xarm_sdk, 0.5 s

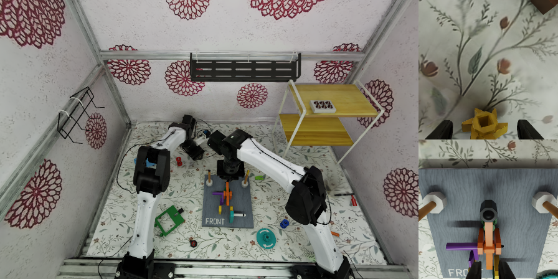R 317 10 123, 2 2 -100, -3 -100 -2, 19. L 509 157 30, 20 -26 -95, -78 -63 1, 57. Camera -74 76 833, 65 2 -76, 2 -100 -1
right.set_servo_cartesian([317.2, 9.8, 123.0, -179.1, -1.1, -1.8])
right.set_gripper_position(174)
left.set_servo_cartesian([508.8, 156.9, 30.2, 179.3, -19.1, -50.9])
left.set_gripper_position(528)

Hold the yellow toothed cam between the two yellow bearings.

right.set_gripper_position(165)
left.set_servo_cartesian([509.6, 155.9, 25.1, 179.4, -19.2, -50.8])
left.set_gripper_position(532)
